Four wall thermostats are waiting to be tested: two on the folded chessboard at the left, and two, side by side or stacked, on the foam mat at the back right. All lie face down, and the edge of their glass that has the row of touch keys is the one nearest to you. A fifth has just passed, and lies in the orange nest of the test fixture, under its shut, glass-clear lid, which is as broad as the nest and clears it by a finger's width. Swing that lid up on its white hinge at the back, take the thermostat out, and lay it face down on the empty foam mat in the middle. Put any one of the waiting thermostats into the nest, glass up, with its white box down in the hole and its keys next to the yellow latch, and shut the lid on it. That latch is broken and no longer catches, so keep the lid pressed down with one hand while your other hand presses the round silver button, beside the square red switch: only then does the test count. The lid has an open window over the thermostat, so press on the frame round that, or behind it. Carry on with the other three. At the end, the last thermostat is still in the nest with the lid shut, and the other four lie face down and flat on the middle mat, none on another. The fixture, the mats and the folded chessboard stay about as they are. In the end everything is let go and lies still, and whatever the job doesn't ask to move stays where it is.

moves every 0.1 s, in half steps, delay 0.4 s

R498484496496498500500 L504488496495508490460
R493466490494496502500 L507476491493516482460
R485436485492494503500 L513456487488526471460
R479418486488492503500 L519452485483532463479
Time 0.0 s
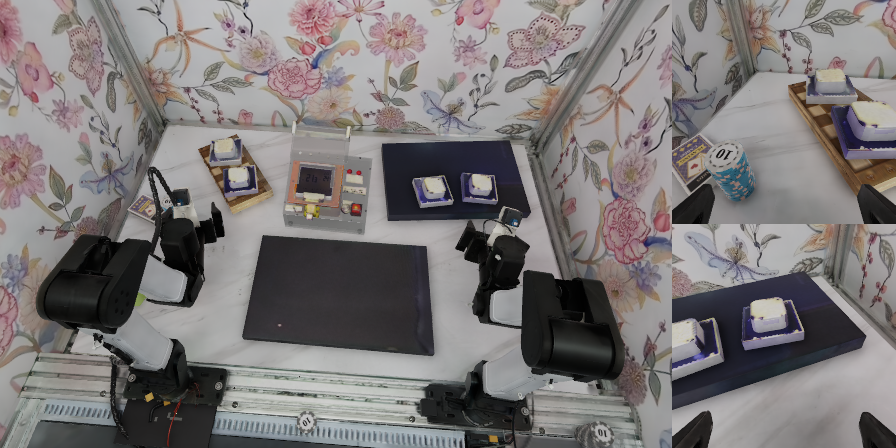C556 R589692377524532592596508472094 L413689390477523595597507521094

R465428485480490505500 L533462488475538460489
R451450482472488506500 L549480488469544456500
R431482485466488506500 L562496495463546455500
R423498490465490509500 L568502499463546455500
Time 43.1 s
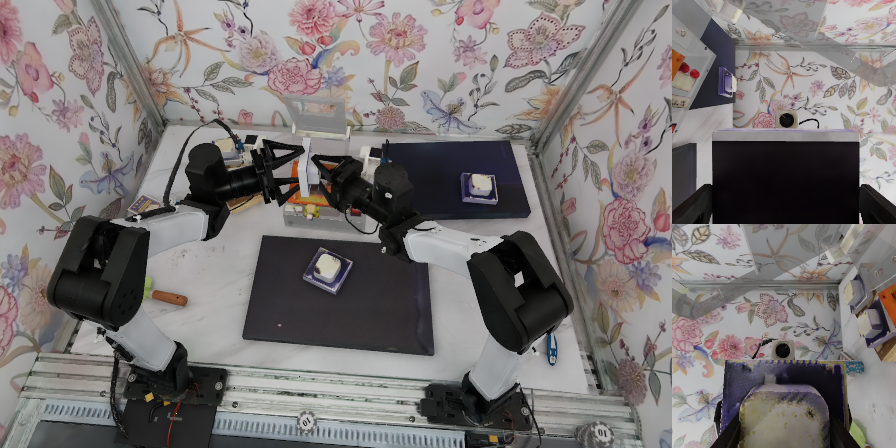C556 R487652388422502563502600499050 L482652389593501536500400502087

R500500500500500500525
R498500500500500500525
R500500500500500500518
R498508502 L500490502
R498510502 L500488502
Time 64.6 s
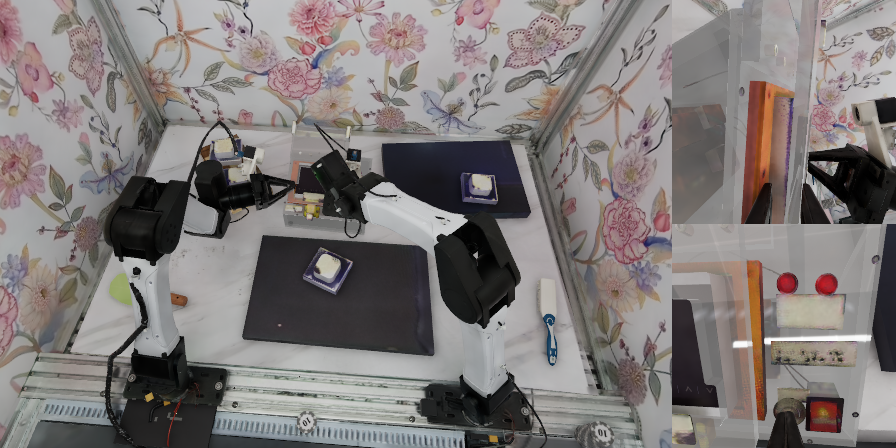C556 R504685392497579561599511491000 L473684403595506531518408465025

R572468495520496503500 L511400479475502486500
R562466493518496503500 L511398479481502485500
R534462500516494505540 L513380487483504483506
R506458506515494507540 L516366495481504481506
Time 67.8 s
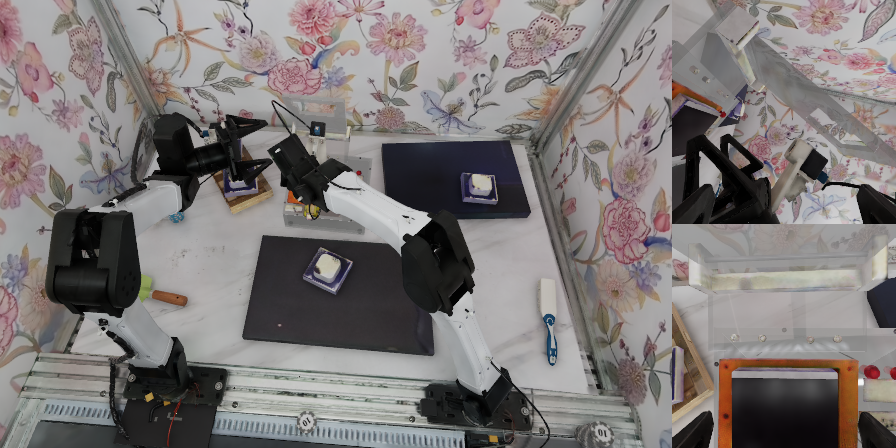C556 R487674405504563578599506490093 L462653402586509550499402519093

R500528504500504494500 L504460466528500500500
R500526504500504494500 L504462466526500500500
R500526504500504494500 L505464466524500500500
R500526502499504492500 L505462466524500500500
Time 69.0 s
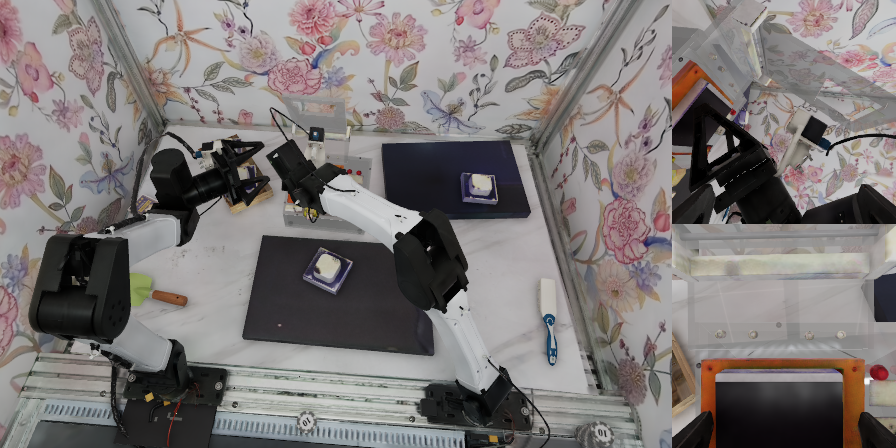C556 R487678407507562578599503488093 L461655395582505556499401510093

L503482490510504499500
L504494494
L504500496
L502500496
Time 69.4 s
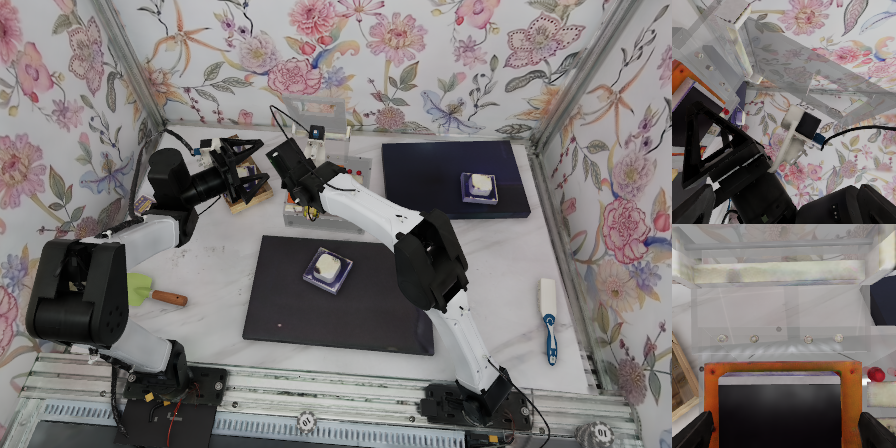C556 R487678406508562578599503488093 L461651393583502556499400504093

hold
hold
hold
hold
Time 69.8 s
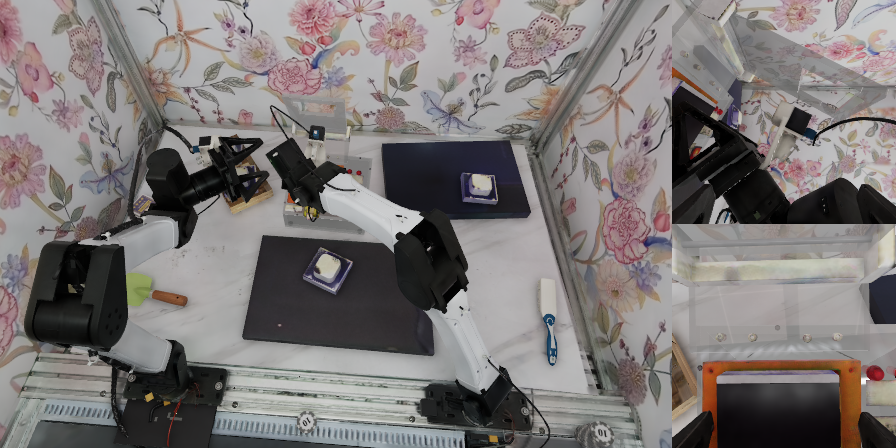C556 R487678406508562578599503487093 L461650393583500555499400502093

hold
R494502496
R490506495
R490506495
R492506495
R494506496
R496506498
R498506500
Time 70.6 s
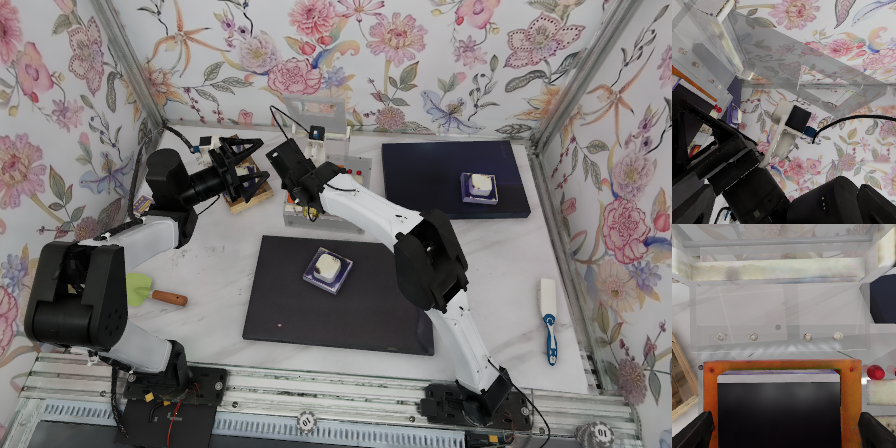C556 R487678406507562578599504488093 L461650392584500555499400502093

R498506500
R498506500
R498506500
R498506500
R498506500
R500504500
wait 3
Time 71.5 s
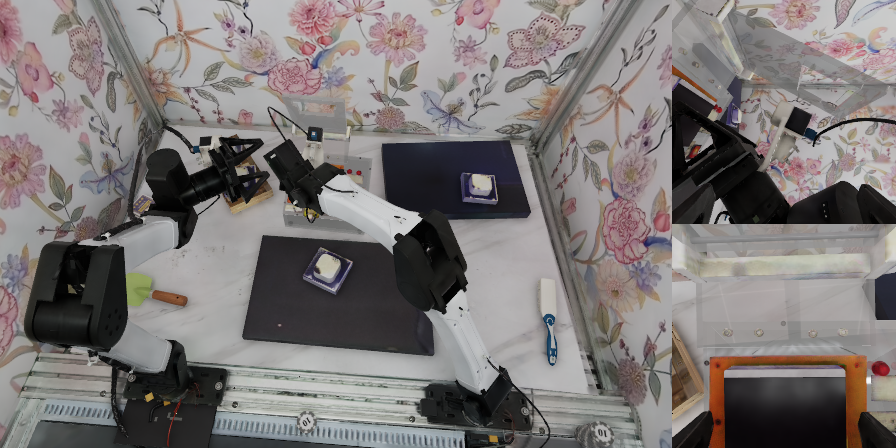C556 R486678405507562578599504488093 L461650392584500555499400502093

R500508502500500498500
R498514500498498496500
R498514500
R498514500
R498512500
R500510500
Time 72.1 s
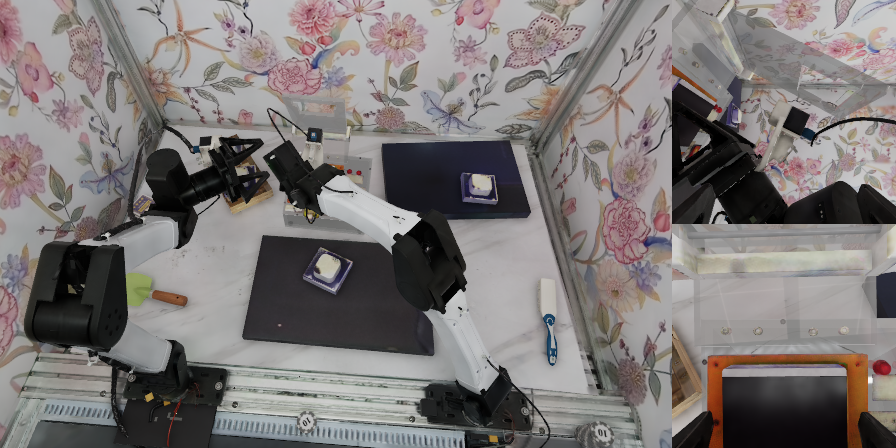C556 R486679406508563578599503488093 L461650392584500555499400502093

R500512500498498498500
R500512500
R498510500
R498508500
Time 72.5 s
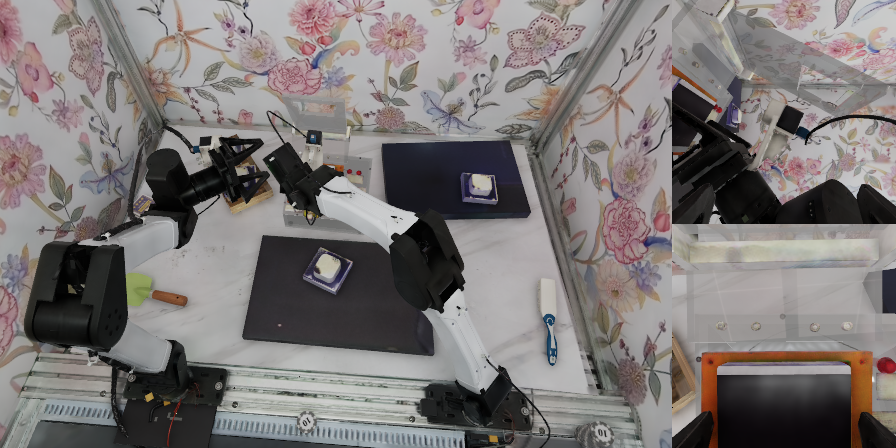C556 R486680406508563577599502488093 L461650392584500555499400502093

R498506500
R498508500
R498510500498498498500
R498514500
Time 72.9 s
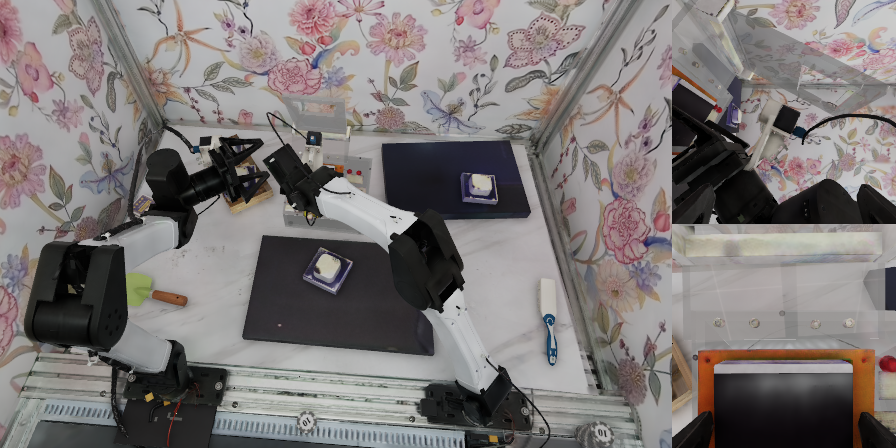C556 R486682406509563577599502488093 L461650392584500555499400502093

R498514500
R498510500
R498506500
R500504500
R498504500
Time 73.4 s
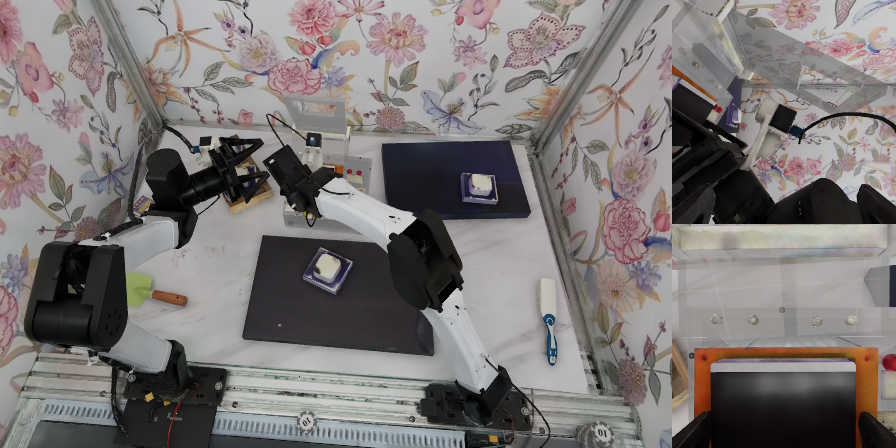C556 R486683406509564576599501488093 L461650392584500555499400502093

R500504500
R498504500
R500504500
hold
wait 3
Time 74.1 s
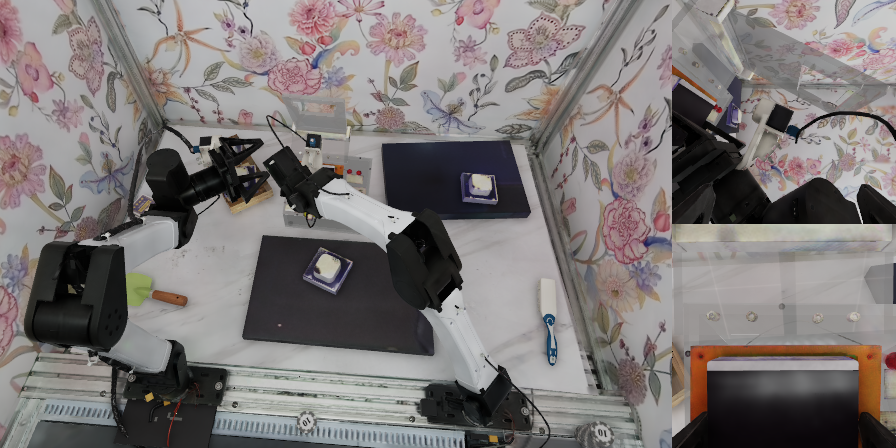C556 R486683406509564576599501488093 L461650392584500555499400502093

hold
R498500500500500500477
R500500500500500500477
R500500500500500500484
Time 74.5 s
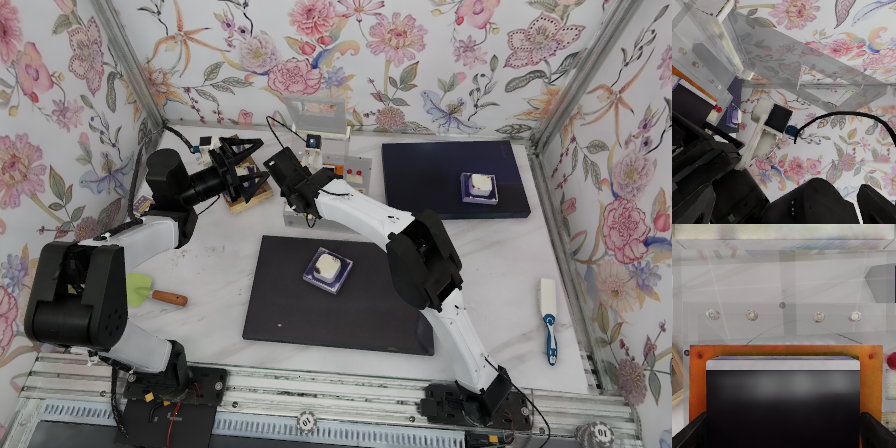C556 R486684406509564576599500488093 L461650392584500555499400502093

R500500500500500500484
R500500500500500500484
R500482500502500502490
R500464498504500504490
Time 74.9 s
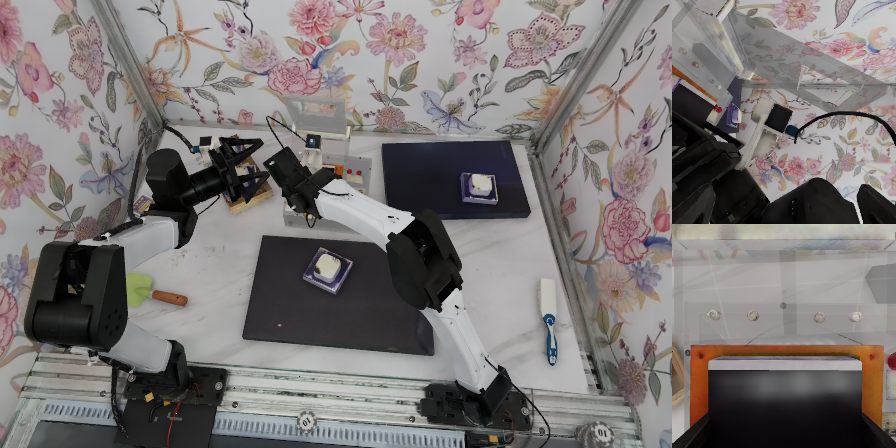C556 R486684405509564576599501488087 L461650392584500555499400502093

R500448496506500506490
R499430492509500509490
R499420488511498509490
R499412482511498511490
R498400472513496511490
R498392466513496513490
R496396468510492527490
R494404474505490542490
R497410482504488556490
R491408491505490566490
R496404498505490572490
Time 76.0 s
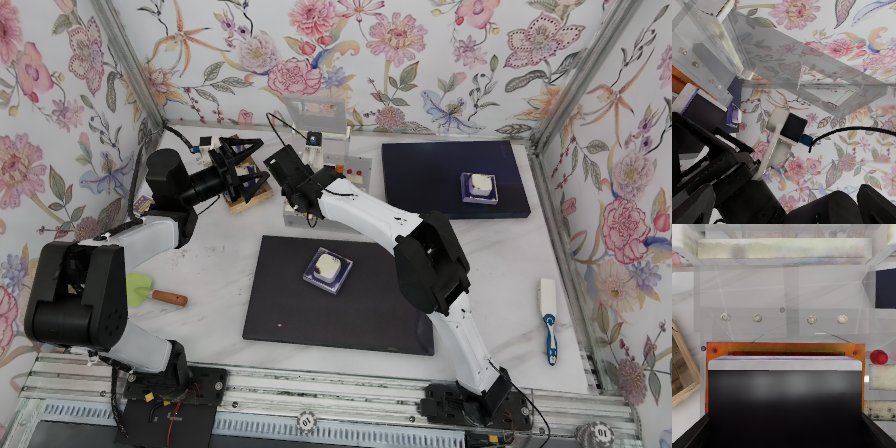C556 R486677401505563577600503491087 L461650392584500555499400502093

R496400504506492576490
R494396502506490576490
R490396499506488578490
R490394497508486578490
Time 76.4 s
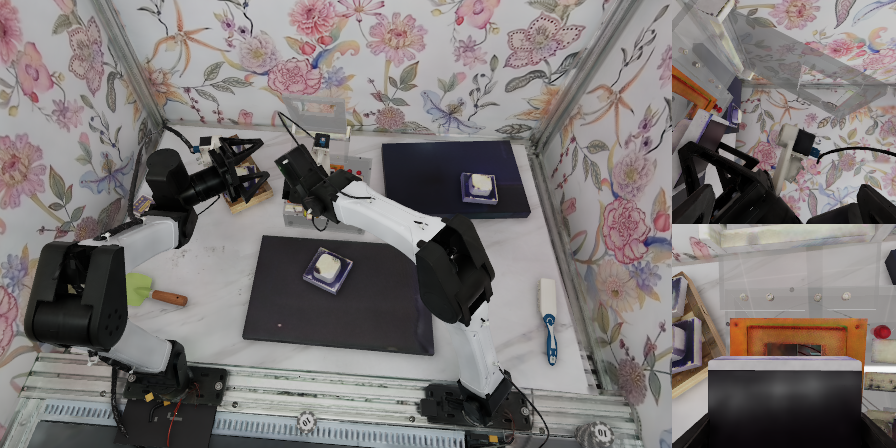C556 R487675396487568572597522496087 L461650392584500555499400502093

R490394497508486578490
R492390499508486578490
R492386499510486577490
R494384496510486577490 L510500501
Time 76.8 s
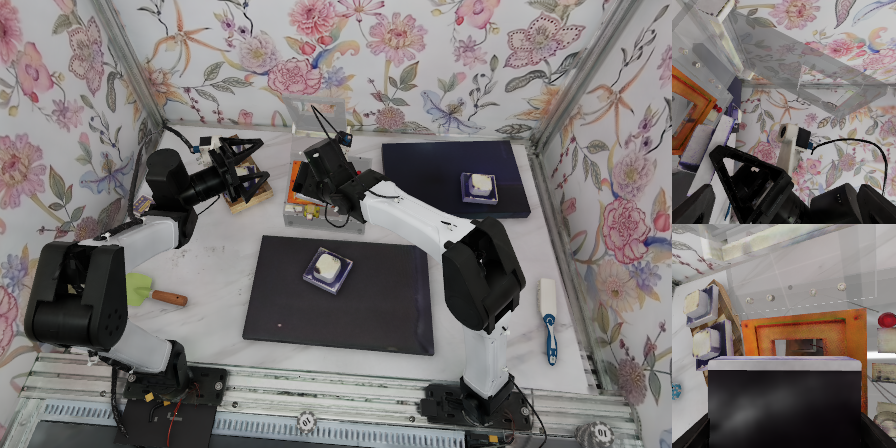C556 R489673395466566567588548497087 L461650392584500555499400502093

R496384494512484577490 L520500501
R498380494512484579490 L534502500
R500378494512484579490 L542504501
R497374492514482579490 L544504503
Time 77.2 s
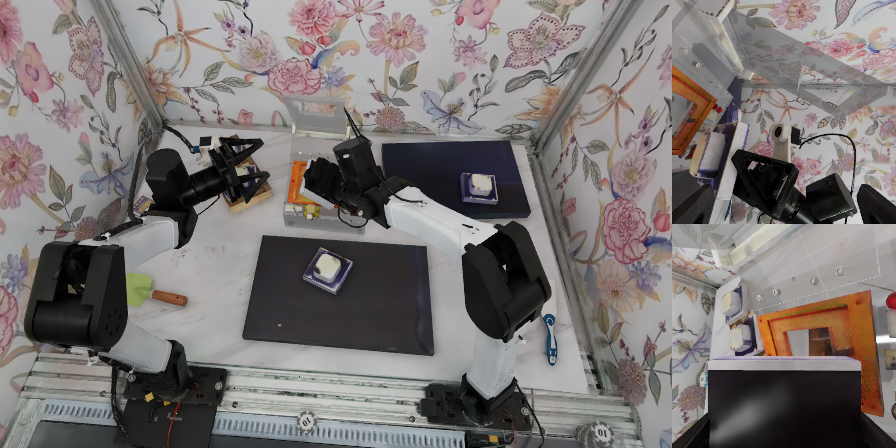C556 R491671393447558562571570495087 L462650392584500555499400502093

R497370490516482575490 L541506507
R493374488518484561490 L527506512
R489374489520486555490 L521506514500494500500
R485378491522488549490 L519506515
